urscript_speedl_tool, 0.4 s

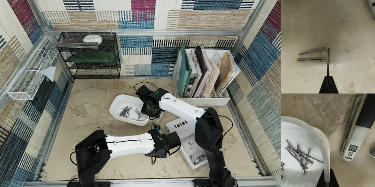R 55 787 475, -4 96 27, 94 13 -32, 5. L 75 822 273, 3 97 24, 99 0 -13, 2. Camera 886, 0 78 62, 100 0 0

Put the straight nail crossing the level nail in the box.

speedl(in_tool([0.000, 0.000, 0.000, 0.00, 0.00, 0.00]), a=5) # right
rq_move(255) # right
speedl(in_tool([0.000, 0.002, 0.004, 0.01, 0.00, 0.00]), a=5) # left
rq_move(255) # left
